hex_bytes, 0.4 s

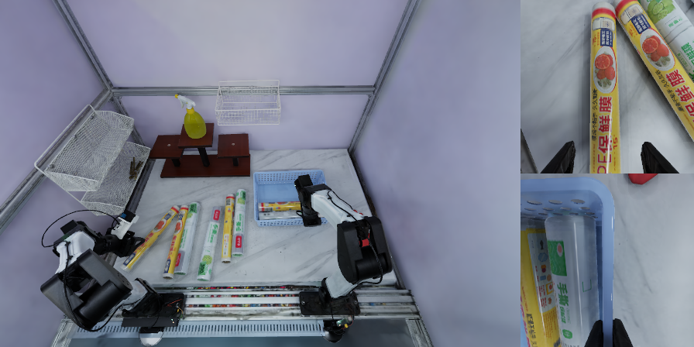R 200 807 410, 20 97 15, 4 15 -99, 6. L -477 785 324, 30 81 51, 88 -2 -47, 56. Camera 884, -1 78 63, 100 1 0

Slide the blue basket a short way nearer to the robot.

84AA2E7E97FD80C811FFF80080080080080080063E
